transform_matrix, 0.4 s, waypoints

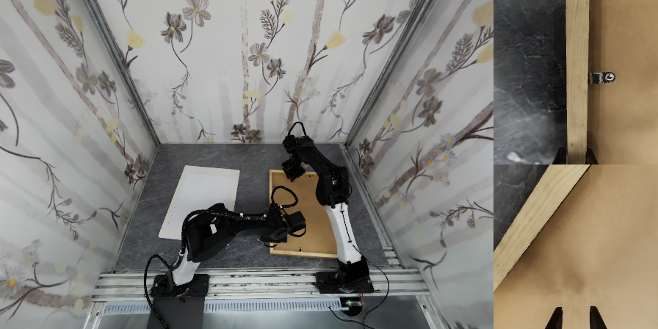R 464 -173 40, -5 -1 -100, -82 -57 4, 17. L 178 -47 29, 25 -2 -97, -8 -100 0, 13. Camera -137 74 880, 64 -2 -77, -2 -100 1
right matrix: 0.565 -0.824 -0.049 0.464 -0.825 -0.565 -0.008 -0.173 -0.021 0.044 -0.999 0.040; gripper: 0.017
left matrix: 0.964 -0.084 0.253 0.178 -0.081 -0.997 -0.020 -0.047 0.254 -0.001 -0.967 0.029; gripper: 0.013

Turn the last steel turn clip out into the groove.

right matrix: 0.893 -0.449 0.015 0.450 -0.449 -0.893 0.007 -0.088 0.010 -0.013 -1.000 0.061; gripper: 0.016
left matrix: 0.964 -0.084 0.253 0.178 -0.082 -0.996 -0.020 -0.047 0.254 -0.001 -0.967 0.029; gripper: 0.000
